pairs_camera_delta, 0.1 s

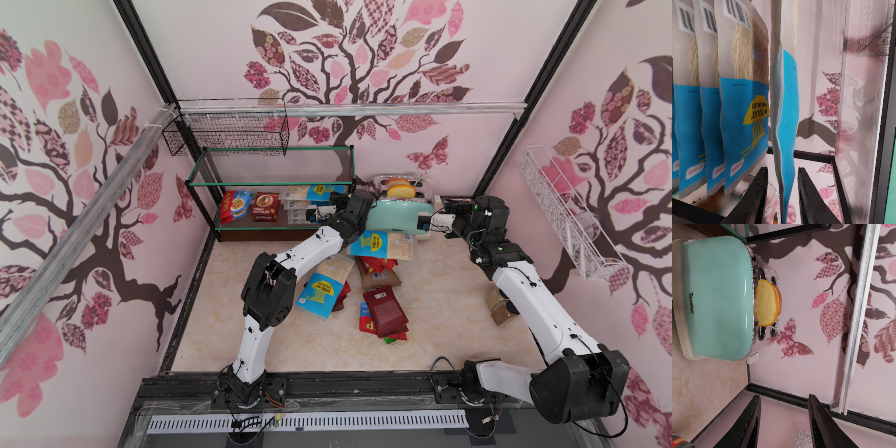R 313 -49 783, -16 -49 86, -2 -87 -50, 40. L -6 -86 902, -33 -52 79, -3 -83 -56, 24. Camera 883, -1 -64 -77

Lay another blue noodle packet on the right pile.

R: position x=-3 y=+4 z=+7 rotation rx=-0.1 ry=-0.6 rz=-1.0 grip=-1 | L: position x=+2 y=-7 z=+10 rotation rx=-0.4 ry=+0.6 rz=+0.2 grip=-3
